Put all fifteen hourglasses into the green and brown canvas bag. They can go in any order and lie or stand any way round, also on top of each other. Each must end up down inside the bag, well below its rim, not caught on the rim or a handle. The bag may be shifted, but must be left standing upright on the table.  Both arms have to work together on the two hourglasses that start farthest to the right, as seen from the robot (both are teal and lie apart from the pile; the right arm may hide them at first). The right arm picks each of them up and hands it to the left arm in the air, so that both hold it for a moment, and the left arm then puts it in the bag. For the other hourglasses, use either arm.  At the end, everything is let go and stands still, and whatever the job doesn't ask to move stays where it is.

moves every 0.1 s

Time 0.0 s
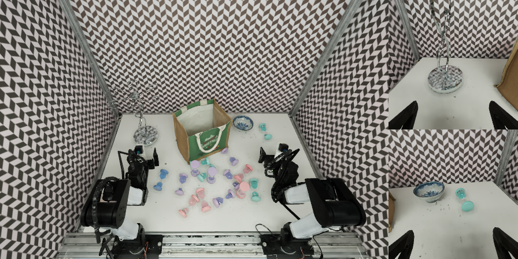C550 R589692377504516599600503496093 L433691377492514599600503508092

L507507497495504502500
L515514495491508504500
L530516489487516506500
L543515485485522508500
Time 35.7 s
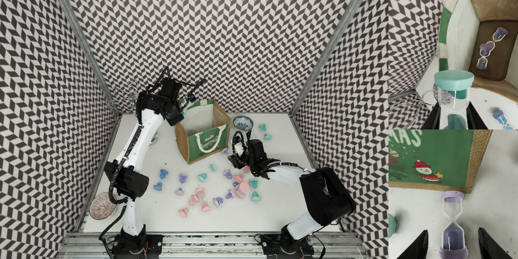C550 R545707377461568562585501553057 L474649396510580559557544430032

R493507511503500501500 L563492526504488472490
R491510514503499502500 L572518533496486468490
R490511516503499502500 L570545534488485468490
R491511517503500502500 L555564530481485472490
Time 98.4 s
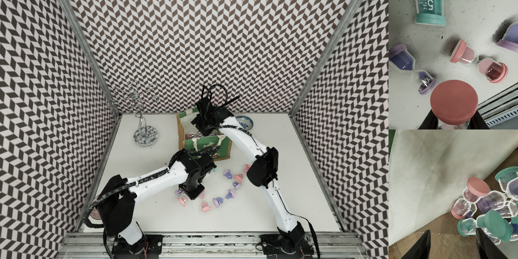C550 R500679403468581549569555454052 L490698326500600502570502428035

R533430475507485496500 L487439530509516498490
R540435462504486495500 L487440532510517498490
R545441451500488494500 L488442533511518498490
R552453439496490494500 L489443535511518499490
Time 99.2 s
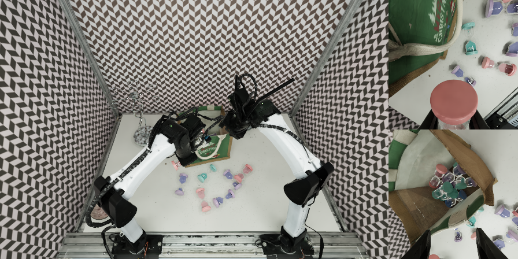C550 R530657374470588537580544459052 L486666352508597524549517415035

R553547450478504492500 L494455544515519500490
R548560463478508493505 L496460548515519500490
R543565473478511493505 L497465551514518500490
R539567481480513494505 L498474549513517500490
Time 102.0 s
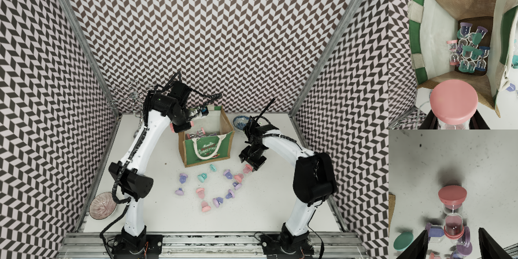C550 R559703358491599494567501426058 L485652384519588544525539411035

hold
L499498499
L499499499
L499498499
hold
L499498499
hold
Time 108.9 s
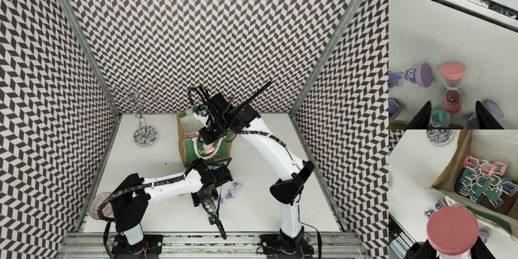C550 R504654365455586526574519564035 L505704319503600504404504471057

R499506501 L500498501
R500506501 L500498501
R500506501 L500498501
R500506501 L500498501
R499506500
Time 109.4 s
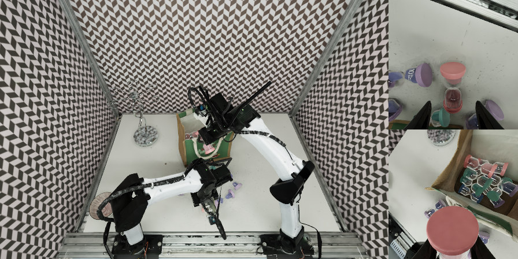C550 R504654364455586526574519564035 L505703319503600504404504471057

R499506501
R499505501
R500503501
R500502501
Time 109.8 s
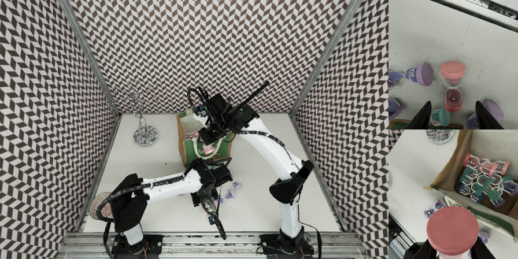C550 R504655365456586525574519564035 L505703319503600504404504471057

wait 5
R500491507503501502490 L502503502
R501481515507502505490 L503507502501500499500
R502466539515504509490 L504514503501500498500
R504451561523506513490 L506520504
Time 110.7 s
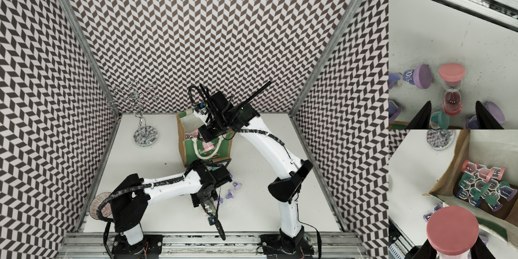C550 R503651370453583531575518564035 L505705319503600504404505471057

R508474576523507508490 L507524505
R511505578518506501490 L508527506500500498500
R511542563508504492490 L506529505
R509561552502502487490 L504530504498501500500
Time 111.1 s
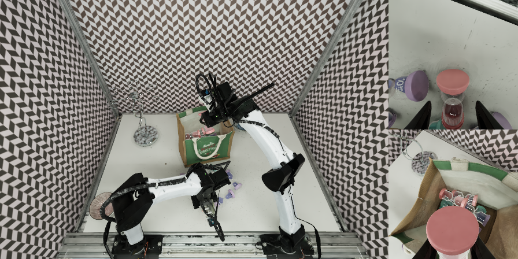C550 R507656392455577544578511561035 L505712320505600505404506471057

R509561536499500485490 L504525503
R509555526498499485490 L504521503
R511546518499499486490 L503517502498500500500
R514540514499499486490 L502515501
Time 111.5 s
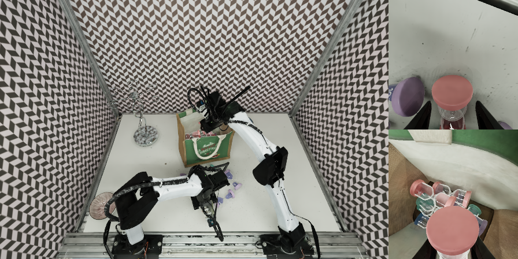C550 R509678399467586538578503562035 L505716320505600505404506471057

R516537510499498484490 L502512500
R517541508498497482490 L501511499
R517542505498497481490 L501509499
R516536501498497482490 L501509499497500502500
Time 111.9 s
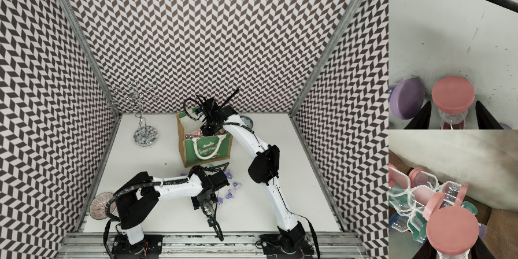C550 R512691402479591535576493565035 L505716321506600505404507471057

R512521499499497487490 L501509499497500502500
R510515498499498490490 L501509499498500502500
R508511497498499493518 L501506500498500501461
R506508496498500495518 L502502501499500500461
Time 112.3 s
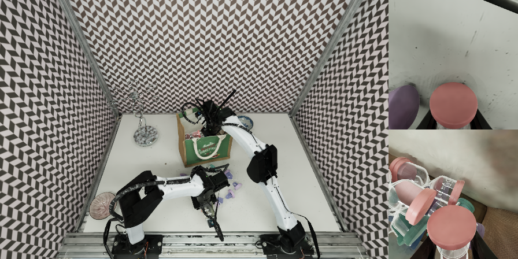C550 R514695402485593535573487567045 L505719320503600503404504471037

R505506496498500496514 L502500502500500499481
R504504496498501496500 L502500502500500499484
R504504496498501496500 L502500501500500499484
R504504496499501496500 L502500501500500500484
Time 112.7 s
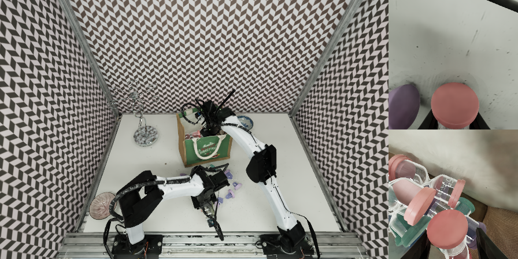C550 R514696402486593534573487567052 L505719320504600503404504471035

R502497497499503500500 L498493498499501502490
R499489498500506505500 L493486496498500503490
R496474499501511511500 L489465496496497503490
R494459499503514517500 L486447498495493501490
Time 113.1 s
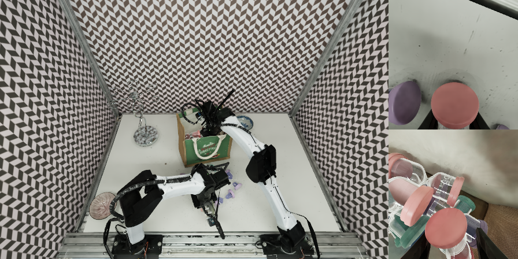C550 R514696402487593533577488563052 L505715320502600500405502470035

R494443498504515520500 L481430506495485497490
R494428496506515523500 L474421512494477493490
R496419491507512523500 L466422515493471492490
R498417486507509521500 L463426515491468491490
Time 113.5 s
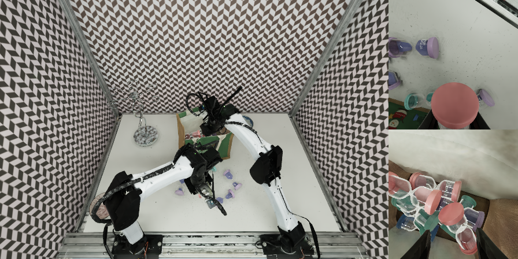C550 R513683400477590538585499553052 L500693329512599498414510449035

R505421476507503516500 L462430513490466490490
R510428467506499511500 L464430513490465488490
R517439452506490502500 L465430514492464486490
R520444441507483495500 L467430515493464483490
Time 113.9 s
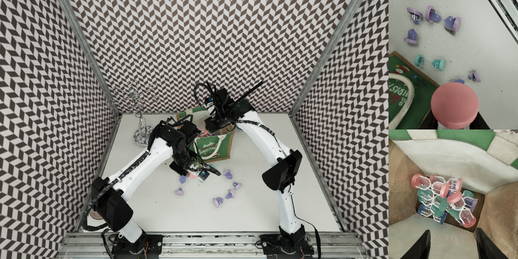C550 R517665390471586542584502554052 L489673340526597500441516421035

R522463429507472486500 L468431518495463480490
R519478421508465480500 L470432520496462478490
R517504422505460475500 L473434525498461477490
R514520429504457474500 L476436530500461476490
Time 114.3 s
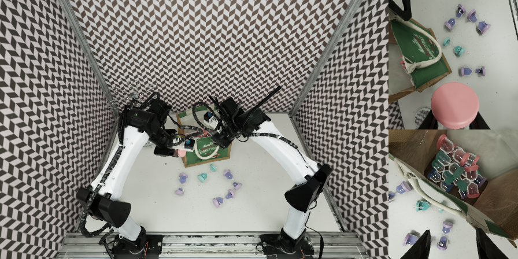C550 R522661366475590535560486579052 L477652352543589515482525405035

R511536438501456475500 L484450544502461480490
R509545442499455476500 L491464559502461485490
R505548445497455478505 L507488565505469498490
R501547447497454481505 L518503567509477509490
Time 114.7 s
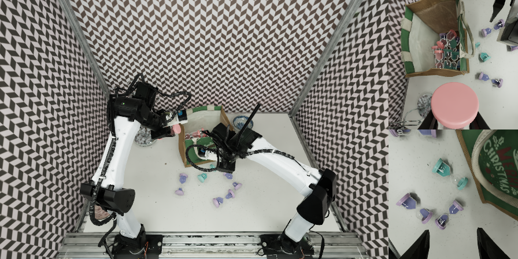C550 R525679346489598518513483598055 L474644369544584532517528405035

R499548449495454484500 L525513555512485518490
R500550449494455485500 L526512547515490521490
R501544456494461488500 L519508536516492520490
R501539461493467490500 L514502530517494518490
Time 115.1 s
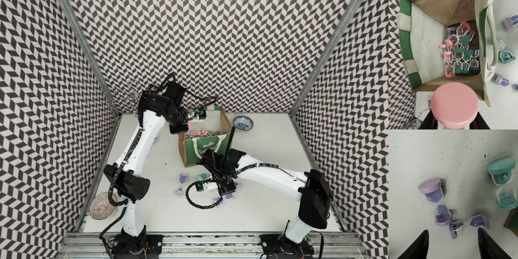C550 R525696330501600507468494595056 L485652380525589539513537408035

R501527473495477494500 L508496522514495512490
R502521481495484495500 L505492518512495508490
R503512489497491497500 L502489514510496504490
R503506494498495498500 L500488511509496502490
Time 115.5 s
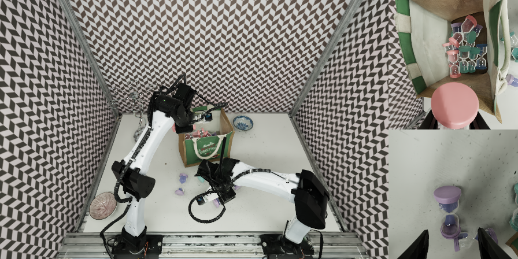C550 R524702325505600505454498589056 L488654383518589543509542410035

R504502495498498499500 L499488509508496501490
R504502495 L500488508508497500490
R505502495 L501488507507497499490
R505502495 L501488507507497499490
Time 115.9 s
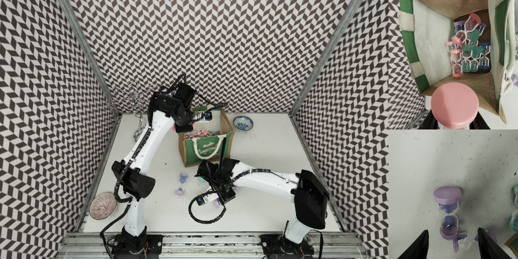C550 R524703325505600505452498588056 L487653385516588546510544411035

R504501495 L501489504506497499490
R503500496 L501491502504498499490
R503499496 L500493500503499499490
R502499496 L498494499
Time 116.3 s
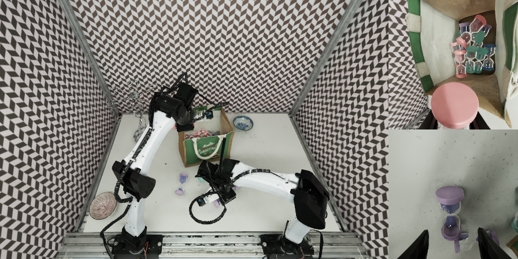C550 R525703324506600504452499588056 L488652386515586549512548413035

R502499497 L498495498
R501499499 L498495497
L498496497
L499498498
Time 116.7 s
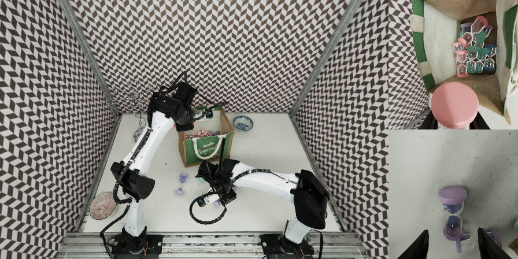C550 R525703324506600503452501588056 L487651386516585550512549414035

hold
hold
L499502499
L500502499
hold
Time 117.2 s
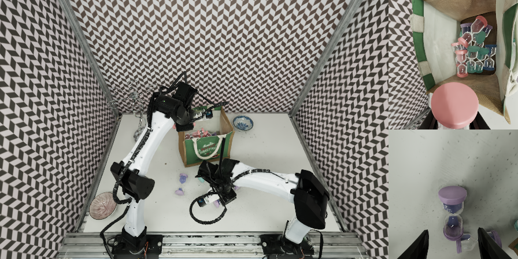C550 R525703324506600503452501588056 L487651386516585550512549414035

hold
hold
R497503501501500502500 L507499504502503501490
R495507503 L515498510505505502490
R494516504501500504500 L536506517505508499490
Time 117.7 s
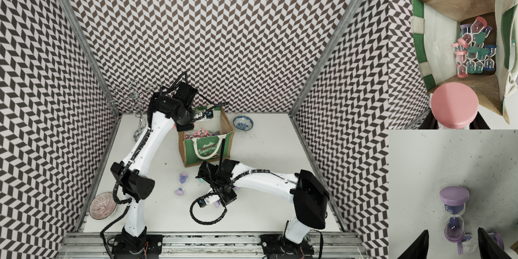C550 R526705323507600503452501588056 L489650386517584551511550414035

R493524505501500505500 L556516525503511496490
R494530504500499504500 L551543530494507494490
R494530505500500504500 L537566529484502493490
R494527506500500503500 L516573520478498494490
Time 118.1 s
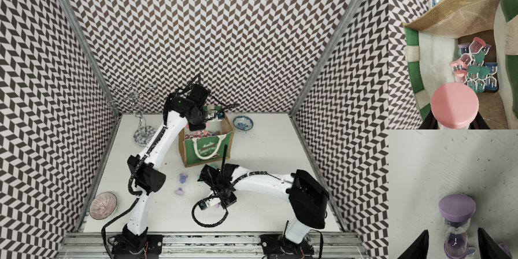C550 R526712323504600502451500587056 L502661392523586545507545411035

R496526505 L504565516478494493490
R496520504 L498556508479493494490
R497515504499500501500 L498553502480493496490
R496511504 L501555495480495498490
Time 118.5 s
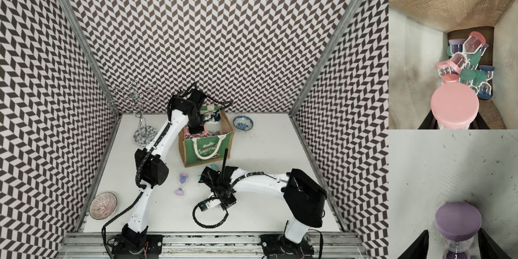C550 R526716323503600502451500587056 L501676396524592532516528405035

R497509503 L501559491478496501490
R498508502 L499558488479498502490
R498508502 L497555488480498503490
R499508502 L496541489485498502490
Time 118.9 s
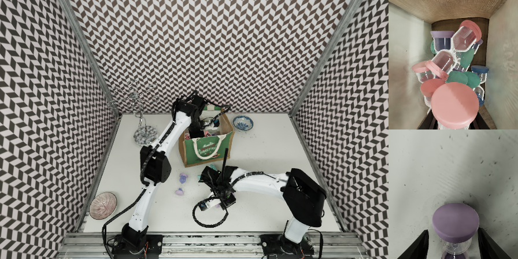C550 R526717323503600501451500587056 L500688394522596519518515403035

R499508502 L497532491488499501490
R499506501500501499462 L498526493490499501518
R499503501500501500462 L499520495492500500518
R499501500500501500480 L499520496492500500514
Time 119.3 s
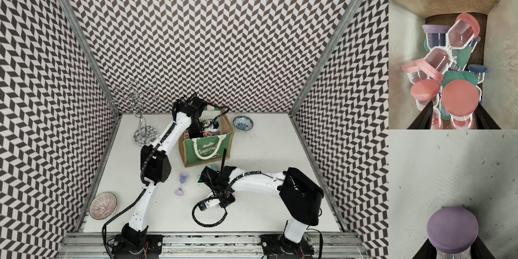C550 R526718324503600501451501587035 L500690392521597515519511402052

R499501500500500500484 L499520496493500501500
R499501500500500500484 L499520497493500501500
R500501500500500500484 L499520497493500501500
R503493498499501498490 L500511500497499501500
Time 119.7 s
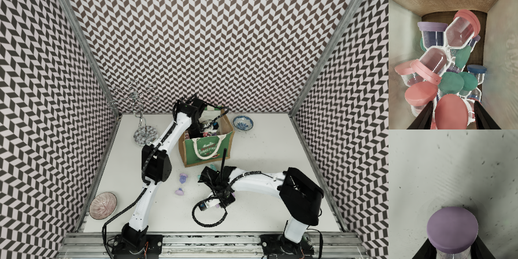C550 R526718324503600501451501587035 L500693392521597512519508402052

R507486495498501497490 L501499503501499500500
R504466499498510499490 L503476510510497498500
R499446503499518502490 L505460515515496496500
R493437514500530508490 L504444517519492493500
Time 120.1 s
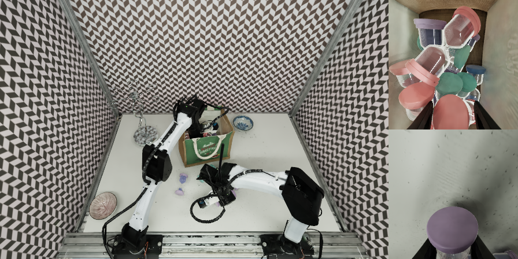C550 R526712324504600498459503591035 L500693392521597512521508403052

R495437519501538511490 L503427518523489490500
R500445519498543511490 L496414513522482486500
R502452517497545510490 L490413504518476483500
R500455517496545511490 L481420489512467480500
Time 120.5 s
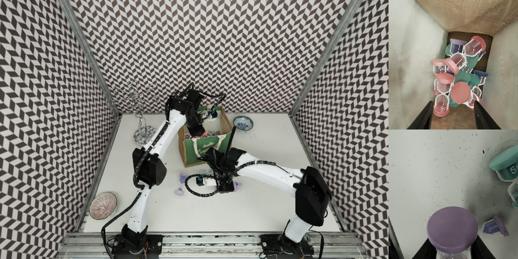C550 R525699332494600498499502600035 L499673394529591531539519410052

R498455518496546512490 L473428478508460477500
R496453520496546514490 L469440465505457476500
R494451521496546515490 L468445459506456476500
R493450523496546515490 L470464456506458479500
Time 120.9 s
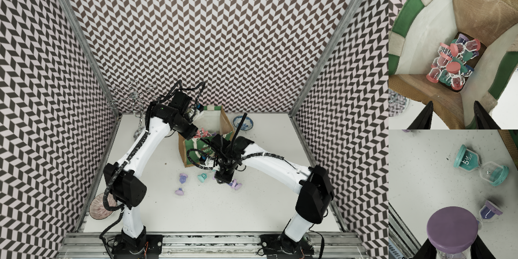C550 R524690339483599499543508590035 L489660379531585542573507432052

R492449524496546516490 L472481457506461481500
R487444530498545517490 L477506458505465486500
R483442535499544517490 L481521460505468488500
R474438541503539518490 L485538462505471492505
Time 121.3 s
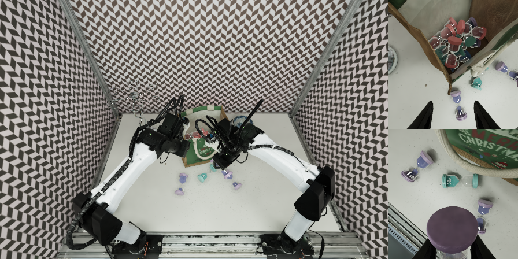C550 R520675348470595508575518563035 L481667360525584548591497458053

R467439545507534518490 L487547463504474493505
R464444546509529517490 L492556468502479497500
R464447547511525516490 L495561473501482499500
R469456541510520513490 L498558481500487501500
